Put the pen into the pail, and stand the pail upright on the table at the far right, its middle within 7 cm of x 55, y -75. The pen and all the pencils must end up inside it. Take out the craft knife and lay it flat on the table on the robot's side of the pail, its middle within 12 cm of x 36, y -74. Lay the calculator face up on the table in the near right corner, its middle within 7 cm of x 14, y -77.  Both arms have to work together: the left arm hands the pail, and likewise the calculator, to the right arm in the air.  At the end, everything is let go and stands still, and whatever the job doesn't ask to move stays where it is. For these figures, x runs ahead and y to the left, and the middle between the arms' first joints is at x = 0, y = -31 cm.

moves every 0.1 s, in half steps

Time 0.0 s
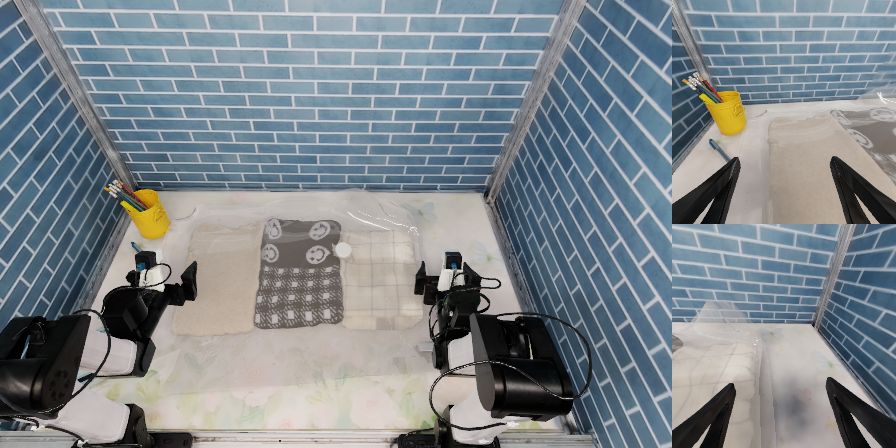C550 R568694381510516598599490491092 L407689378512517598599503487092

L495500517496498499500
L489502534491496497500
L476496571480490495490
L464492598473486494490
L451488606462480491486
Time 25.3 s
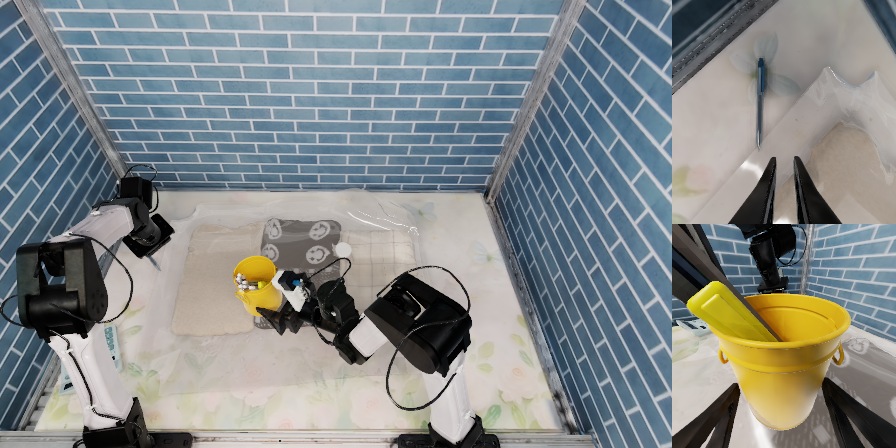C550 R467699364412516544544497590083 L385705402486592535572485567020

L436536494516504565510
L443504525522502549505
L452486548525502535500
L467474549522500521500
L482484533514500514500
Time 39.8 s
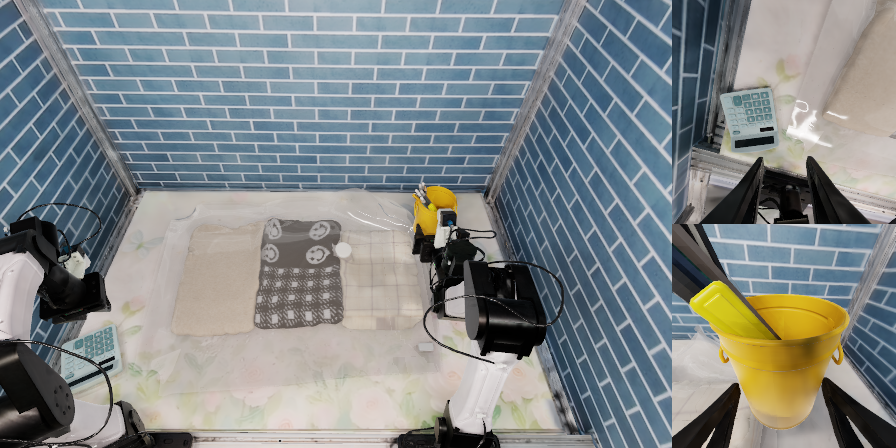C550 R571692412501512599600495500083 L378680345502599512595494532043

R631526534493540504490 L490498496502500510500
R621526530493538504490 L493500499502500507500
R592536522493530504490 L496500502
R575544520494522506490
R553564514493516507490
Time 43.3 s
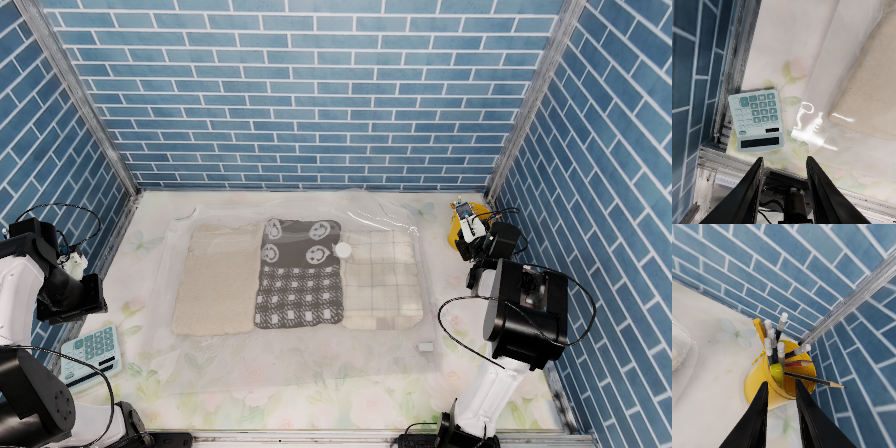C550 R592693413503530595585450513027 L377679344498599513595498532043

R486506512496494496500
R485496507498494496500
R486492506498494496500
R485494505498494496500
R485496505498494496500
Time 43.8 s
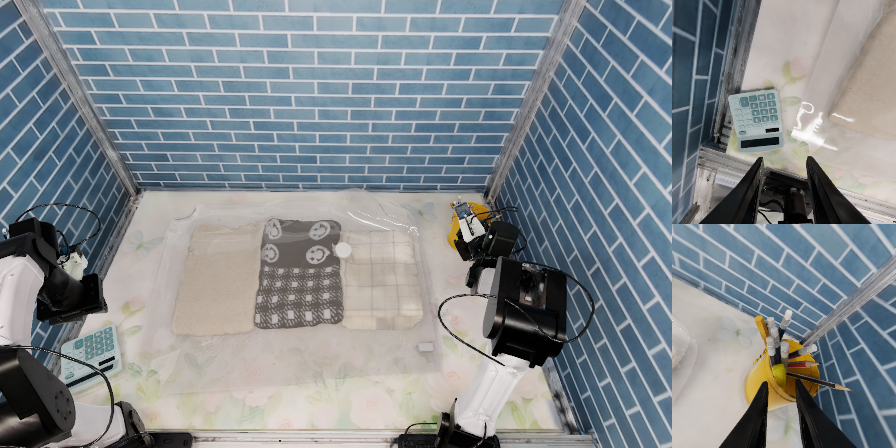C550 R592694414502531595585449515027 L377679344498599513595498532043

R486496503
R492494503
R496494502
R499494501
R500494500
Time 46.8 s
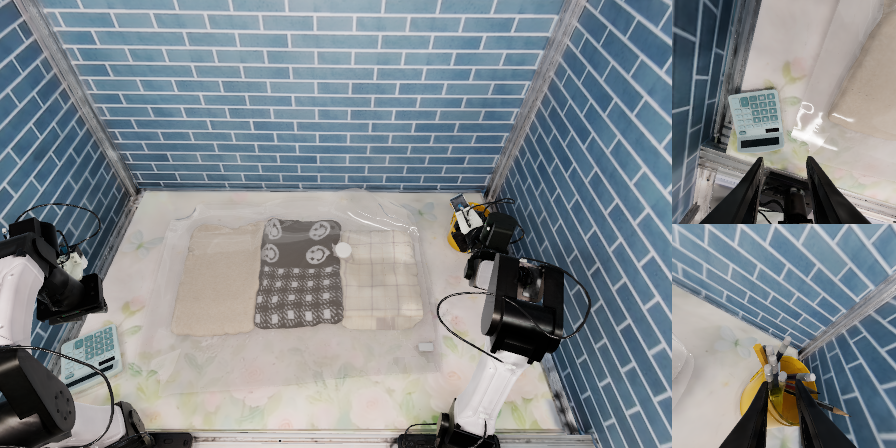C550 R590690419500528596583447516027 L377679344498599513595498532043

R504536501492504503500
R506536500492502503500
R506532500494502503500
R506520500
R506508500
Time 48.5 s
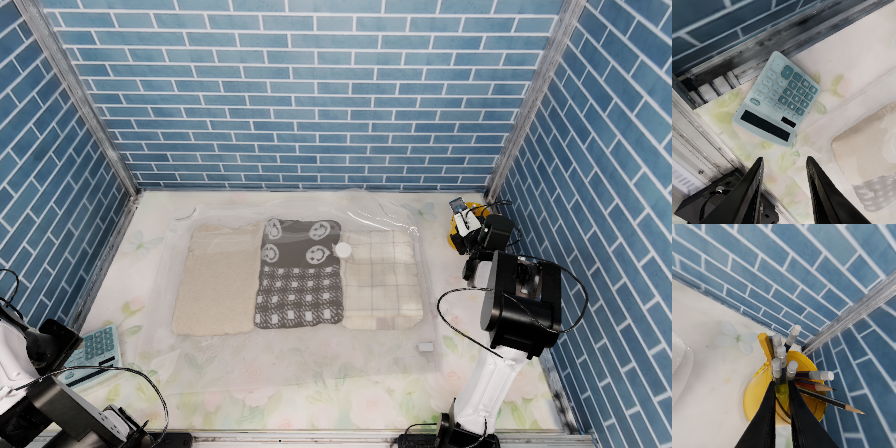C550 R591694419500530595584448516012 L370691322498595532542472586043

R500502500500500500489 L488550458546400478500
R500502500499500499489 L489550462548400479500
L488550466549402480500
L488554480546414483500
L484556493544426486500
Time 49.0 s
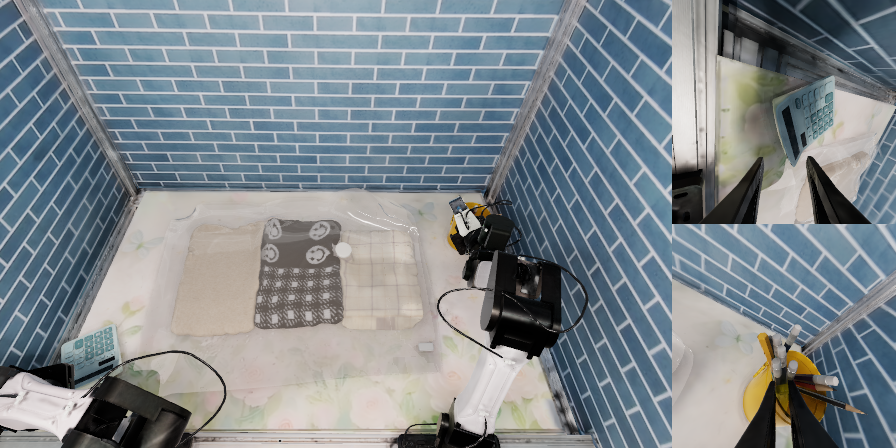C550 R591694419500530595584448516012 L371704311483586548480449584043

R499490499 L481550515532452492500
R496480499 L477542527521472498500
R490460499 L475520526516488504500
R484442496 L479510519511494505500
R476412493 L487504510507494504500
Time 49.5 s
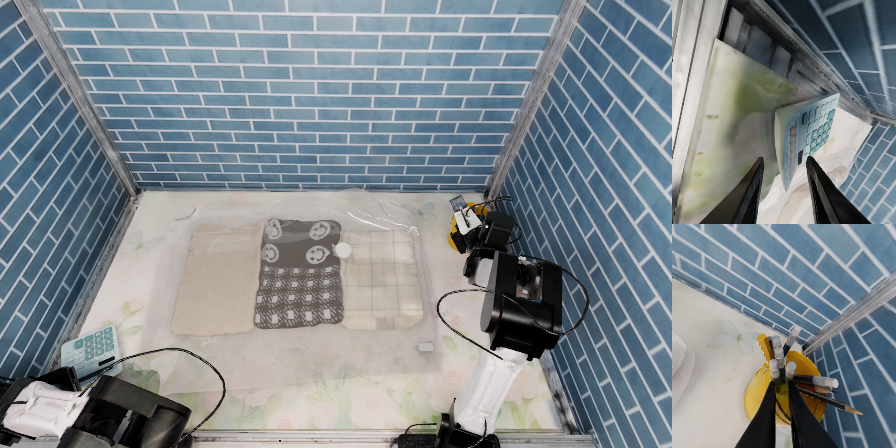C550 R590693419500533594584449517012 L369710313478582553466443574043

R467384494 L494506506506496503500
R460368495 L500508506
R459370491 L502508504
R462386488 L503506503
R464400485
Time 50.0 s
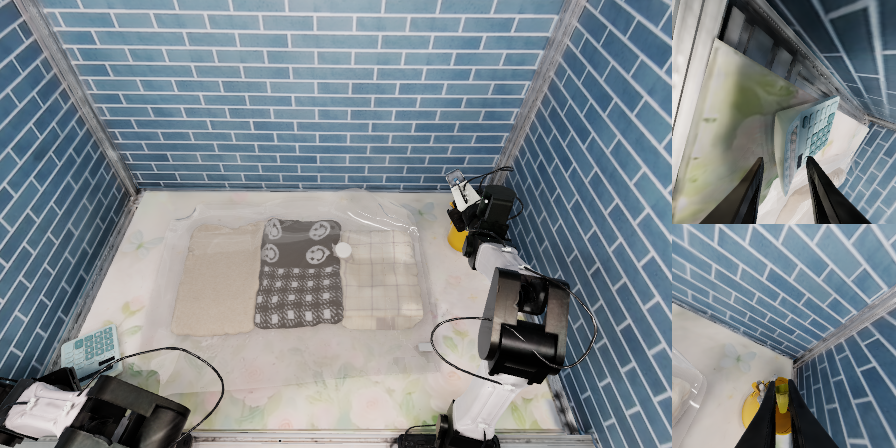C550 R583671420500530596583447517012 L369711313476581554465441573043

R473420485
R478434485
R487456485
R491470486
R494474486
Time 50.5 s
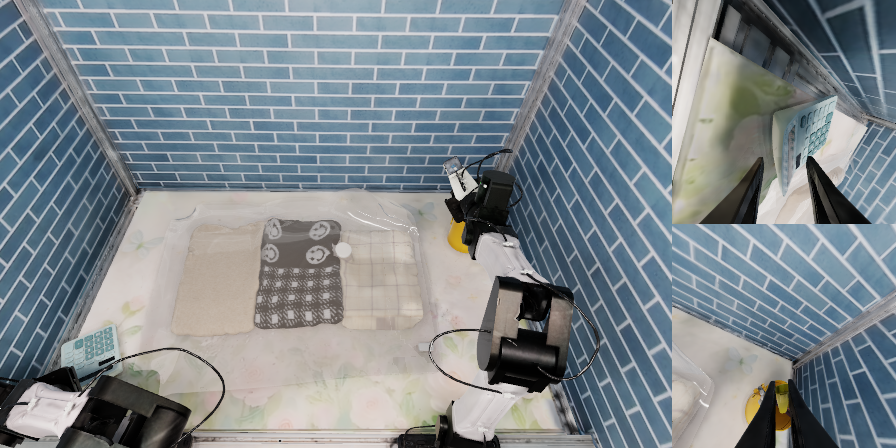C550 R581665420500533594584448518012 L369711314476580554465441572043

R493470487
R493466490507500501490
R493464490507500501490
R494466492507500501490
R494476494
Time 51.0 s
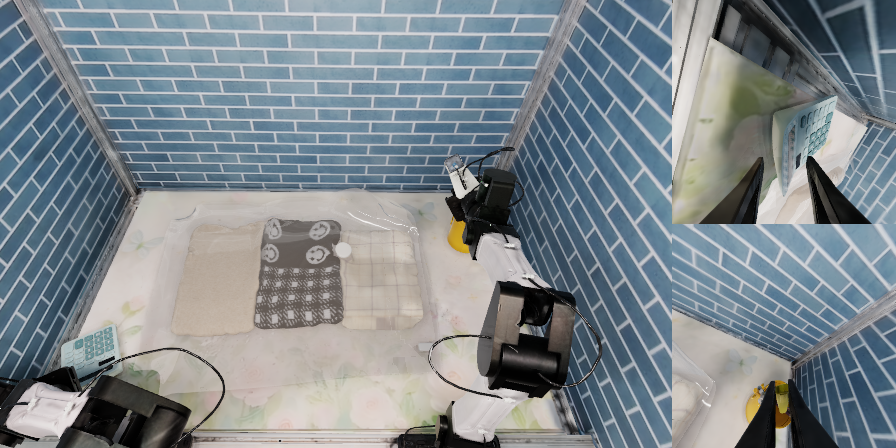C550 R580661419501531595584448516012 L369711314476580554465441572043

R497492497
hold
R501506501
R501506501
R501506501
R501506501
R501506501
R501504501
R500504500
R500504500
R501504501
R500504500
R500504500
R500504500
R500504500
R500504500
R500504500
R506498494489504509490 L496510507
R511494488479510516490 L492520514
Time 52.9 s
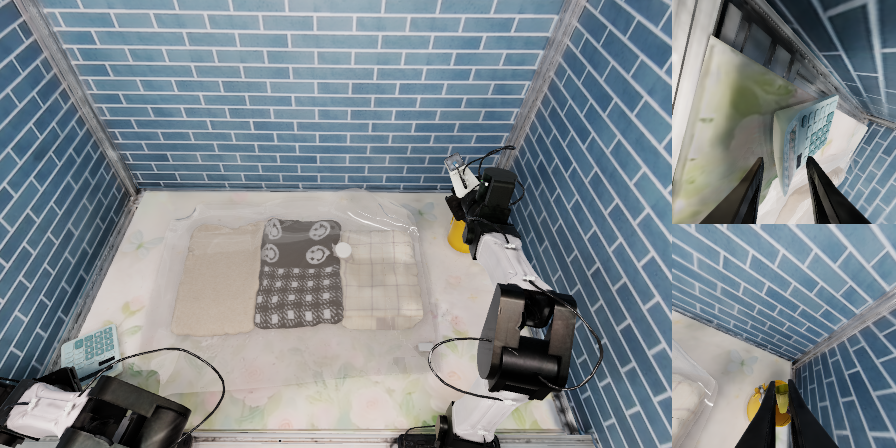C550 R580660418501533594585450517012 L369712314477580555465441573043

R518486470464520526490 L488528519
R520484453453526535490 L481528520
R534540433436536544490 L476514513499496507500
R545596418422544550490 L473502508500496508500
R560666408413552553490 L475492503502496510500
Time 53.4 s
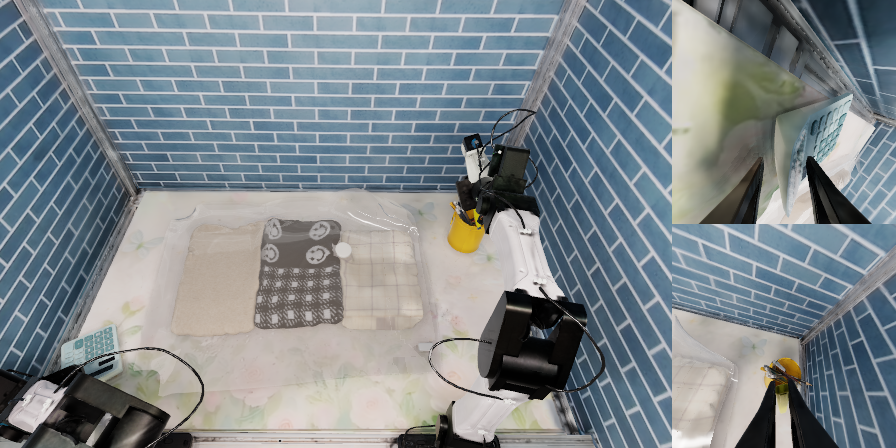C550 R584657412506557582596473511012 L369716317479581554465442573043

R566708405408558553490 L480494500500496508500
R558716393406562552490 L486496500500496506460
R553696384411564550490 L487496502500496506460
R545662372415568546490 L490498499499498504477
R539642360416570542490 L494498500500500503477
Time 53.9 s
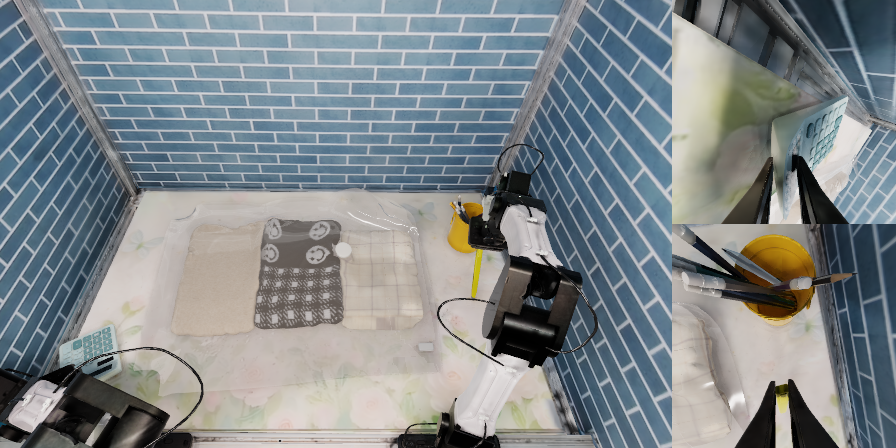C550 R595693394506593536598502479012 L368716317477581554464441572024

R528628355413570539490 L494498500500500503477
R519618352410566536490 L494498500
R509608389417546534490 L496498502
R504598426426528534490
R495576451447514527490 L499480501
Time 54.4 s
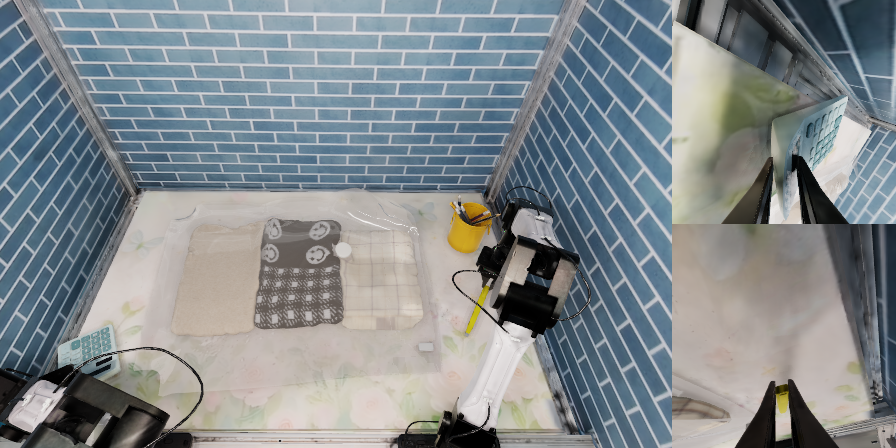C550 R601716381492599492585503448012 L368716317476581554465441573024

R488556458462506519490 L499460501
R481524454476504513490 L497428506499502501490
R487508468485502510490 L493398513500504503490
R489504471486502509519 L487404557499516513490
R489504471486502509519 L489426595496526516490
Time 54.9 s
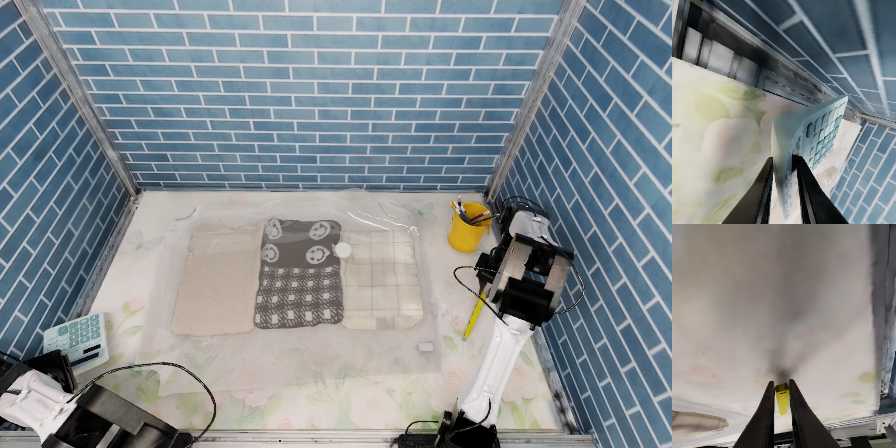C550 R601720379488598484584502446022 L365703322474580555474440575024

R489504471486500509516 L506456627496530518490
R488504472486500509500 L500462639502524524490
R488484475499500501500 L503454644512516531490
R488462480511500494500 L505438651523512533490
R464426494531502477500 L518430652530508532490
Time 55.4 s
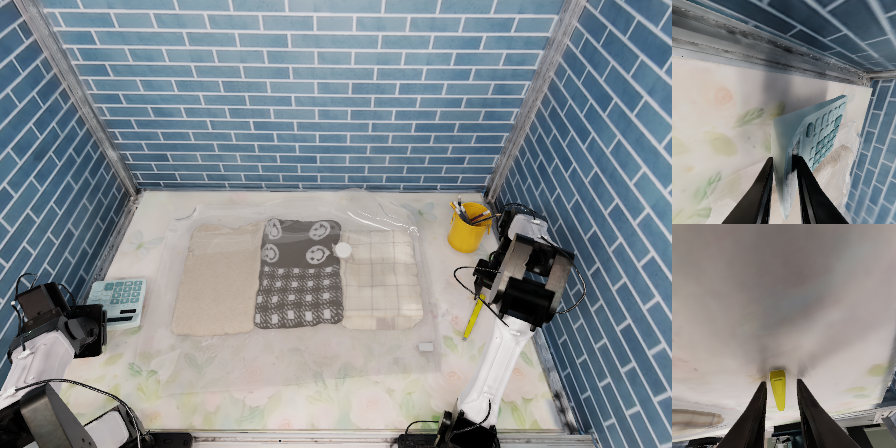C550 R598720373486597480584501445030 L374702347482580558501441581024

R447386518551502458500 L532428652535508528490
R403382543568506446500 L551428643537506522490
R367400561575510442500 L563426637541506517490
R348428552582520451505 L578426627544506512490
R350442542588530463505 L588424622544506509490
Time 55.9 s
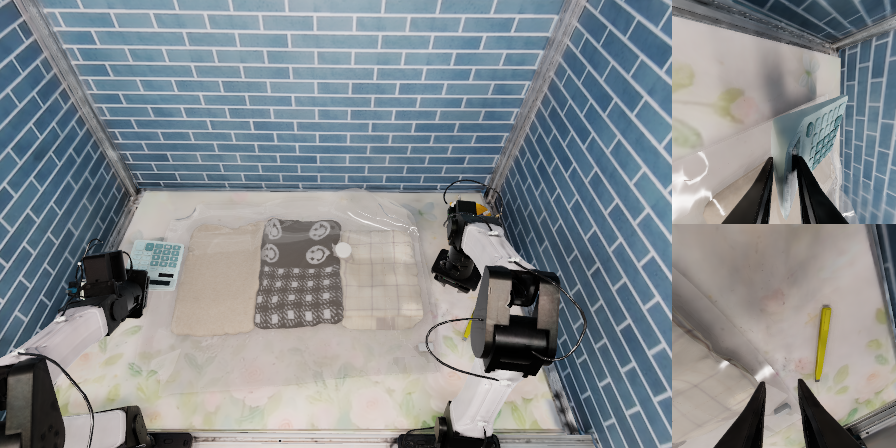C550 R570704373513598514585496447033 L391698370484569570518432571024

R355440536604540483506 L599424611545504505490
R354428543617544502500 L608422604547504500490
R350420550624544527500 L617422589548504496490
R346412554624544547500 L622422578546504492490
R343406552618542568505 L627422566546504486490
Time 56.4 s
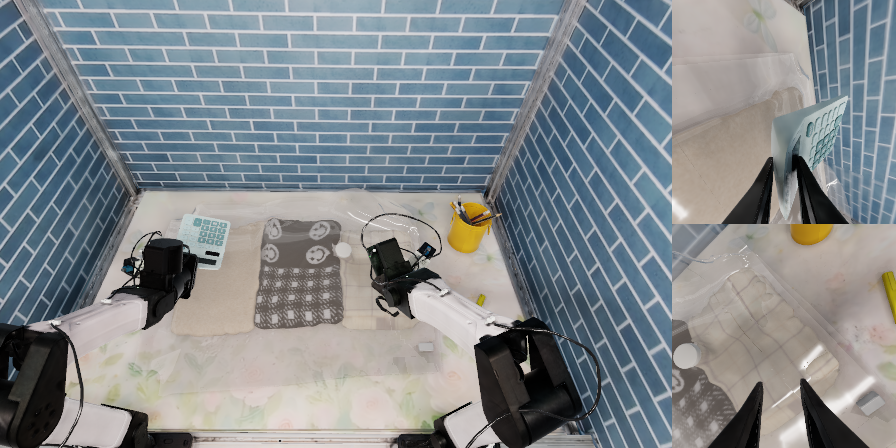C550 R536700372515577562577531444038 L417695383494556582526421556024

R340398543611538584505 L631420556546504483490
R341390528601534600500 L635422544545504479490
R343382511592528610500 L641424532543504478490
R361390492576524614500 L640424518542504474490
R381398474563520613500 L642426508539504471490
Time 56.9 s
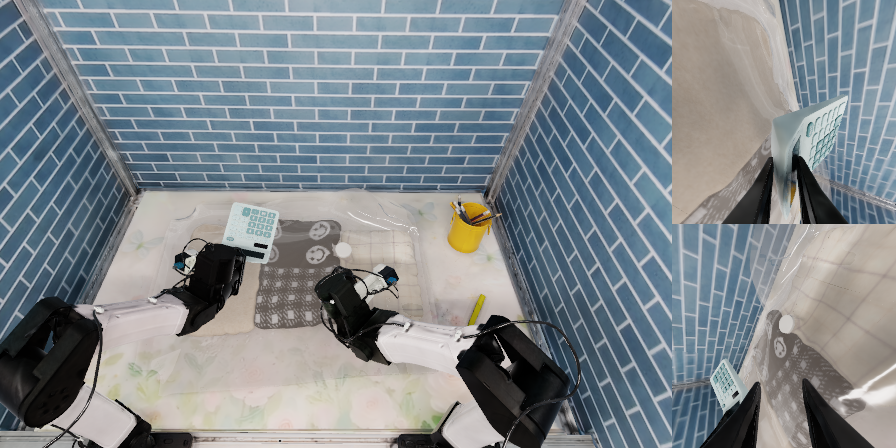C550 R504689371490542590540585465041 L446692384509542590525411539024

R419410472549516596500 L637428495537504467490
R449420476537514580500 L634430487535504464490
R480436489527514556500 L617434482530502465490
R497452497519512538500 L599436481526500467490
R507468501513510524500 L566440491522496471490
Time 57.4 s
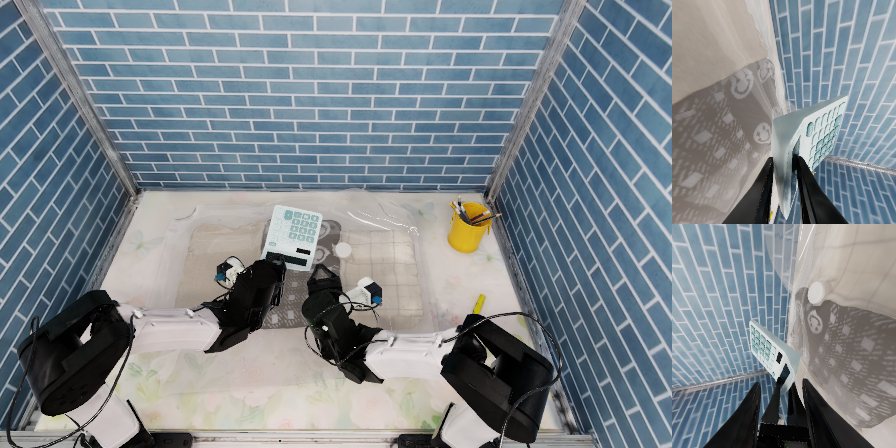C550 R494680368484522596506597478041 L471689377522530593516405526023

R506478497510506515500 L544446498519494474490
R504482496509504511500 L523454508515494481490
R504484496509504508500 L512458511512492484490
R503486497507502507500 L506462514512494487490
R501486499506502506500 L506464514511494488490
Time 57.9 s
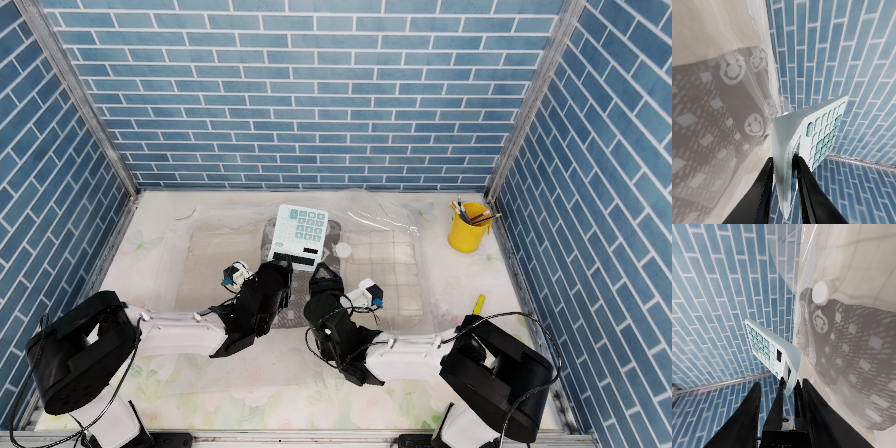C550 R495678368485518597501598481041 L475687376523525594511403523023

R501490499 L507464513510496490490
R501494499 L507468513508496491490
L506472511508496491490
L504480507506498494490
L502492504
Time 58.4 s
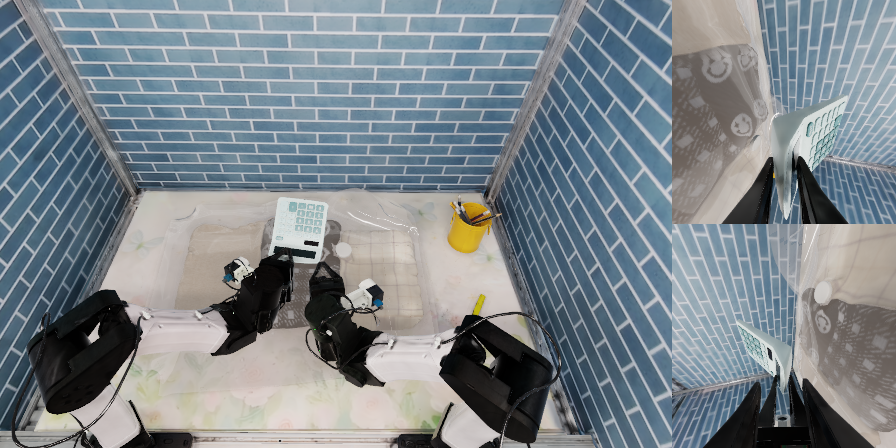C550 R495678367485517597499598483041 L476683378522520595507402519023

hold
hold
hold
hold
hold
hold
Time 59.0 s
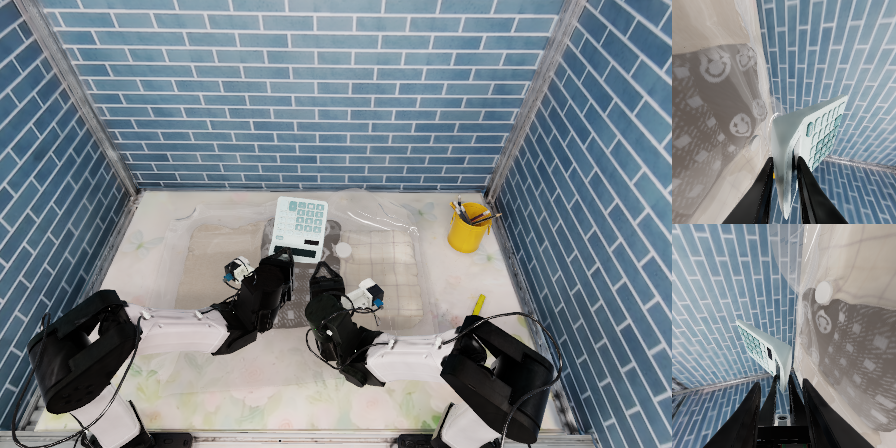C550 R495677367485517597499599483041 L476683378522520595507402519023

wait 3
R492506512499498501500
R485508524
R477510542500496506500
R470510554502496507500
R470500557504496510500
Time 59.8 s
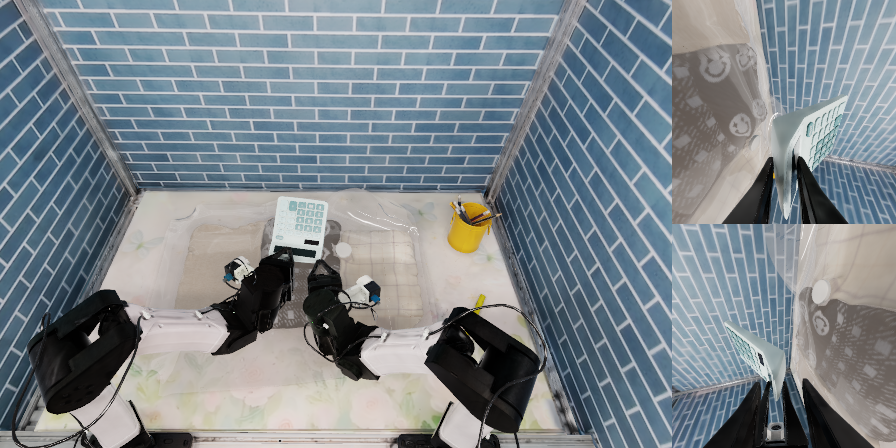C550 R493681372485519597501598481041 L476683378522520595507402519023

R470492554506496511500
R474490547506496508500
R478490546506496508500
R482492533504496507500
R485492524503498506500
